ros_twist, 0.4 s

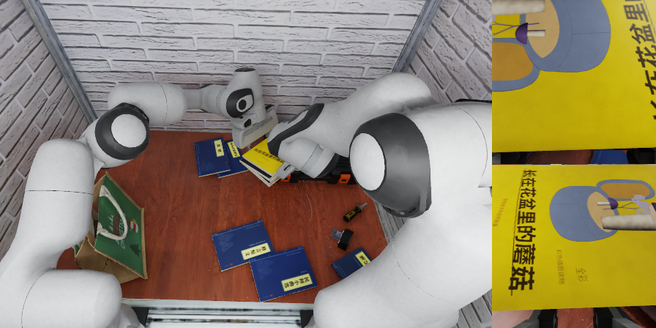R 484 -218 158, 23 23 -95, 70 -71 0, 26. L 601 -103 131, -27 -22 -94, -70 72 4, 76. Camera -115 -40 891, 63 -1 -78, 1 -100 3

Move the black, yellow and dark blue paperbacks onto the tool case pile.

right_twist: {linear: {x: -0.019, y: -0.022, z: -0.014}, angular: {x: -0.01, y: 0.02, z: 0.00}}
right_gripper: {position: 0.026}
left_twist: {linear: {x: 0.016, y: 0.018, z: -0.009}, angular: {x: 0.00, y: -0.01, z: 0.02}}
left_gripper: {position: 0.078}
